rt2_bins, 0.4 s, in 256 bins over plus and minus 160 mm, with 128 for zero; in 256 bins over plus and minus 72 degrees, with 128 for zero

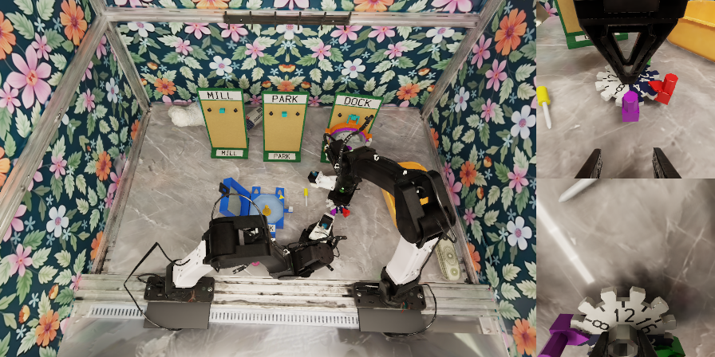R 288 -178 53, -1 -1 -100, 89 -45 0, 21. L 200 -131 46, 84 -45 -32, -48 -88 -2, 36. Camera -187 37 990, 51 2 -86, 3 -100 0

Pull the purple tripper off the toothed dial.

0 128 128 128 128 128 129 227 143 114 129 127 128 131 155
